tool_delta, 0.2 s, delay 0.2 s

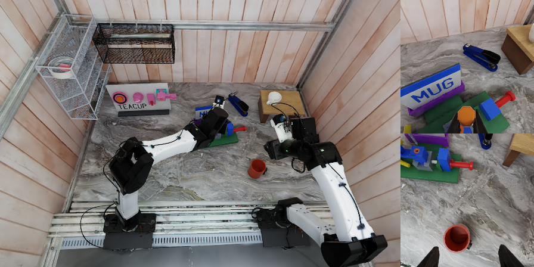R 294 726 416, -20 80 56, 94 0 33, 63. L 96 758 573, 31 47 83, 94 -3 -33, 14. Camera 950, 2 84 54, 100 -2 0

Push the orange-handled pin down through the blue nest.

R500500500500500500501 L488490503505495504486
